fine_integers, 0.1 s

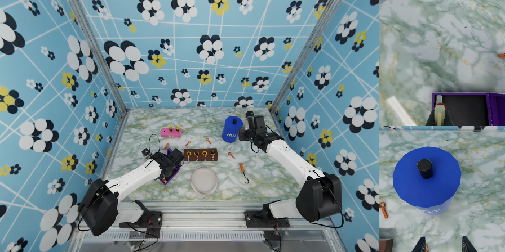R 397 -235 188, 71 1 -70, 1 -100 0, 36. L 228 252 112, 44 46 -77, 73 -68 1, 8. Camera -116 65 884, 62 0 -78, 0 -100 -1
39697,-23495,18841,-28949,-79,-12079,3645,22780,25209,11190,-25059,-11022,-9016,821

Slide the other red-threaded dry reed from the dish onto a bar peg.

39696,-23495,18849,-28948,-79,-12082,3734,22701,25251,10678,-25026,-11031,-8995,0
